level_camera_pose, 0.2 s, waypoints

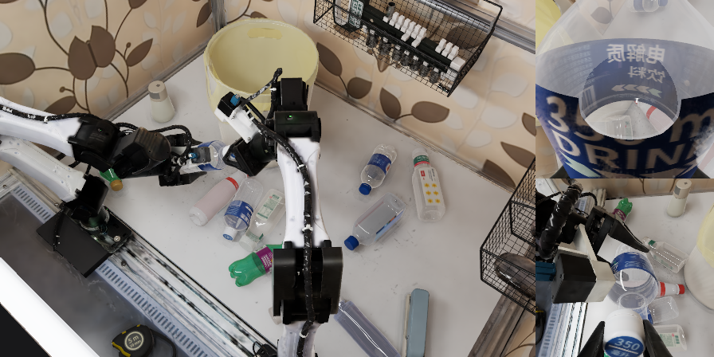R -65 772 597, -65 69 33, 57 15 80, 29. L -149 862 656, 68 55 49, 13 57 -81, 58. Camera 1065, 0 82 57, 100 0 0
R484693399435569533557515580029 L463716414568555549513557419058

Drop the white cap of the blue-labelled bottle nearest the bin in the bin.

R484692400435568534557514581000 L463715414567555549512557419019
